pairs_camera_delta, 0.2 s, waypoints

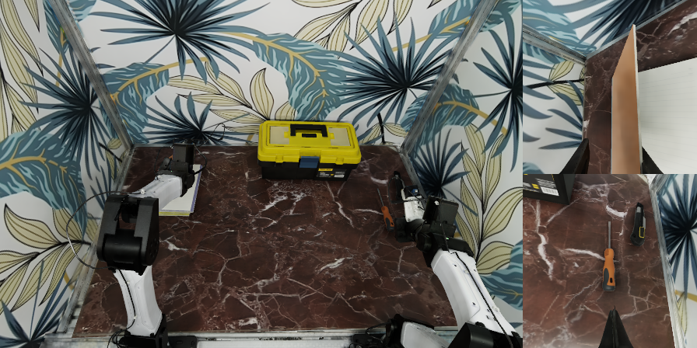R 417 137 858, 11 -9 99, 99 -12 -12, 0. L -310 -15 998, -49 -16 86, 76 41 51, 39. Camera 897, 1 -62 -78

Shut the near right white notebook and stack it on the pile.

R: position x=+0 y=-1 z=+0 rotation rx=-0.3 ry=+0.0 rz=-0.2 | L: position x=+12 y=+13 z=+15 rotation rx=-0.3 ry=+0.2 rz=-0.3 grip=+23
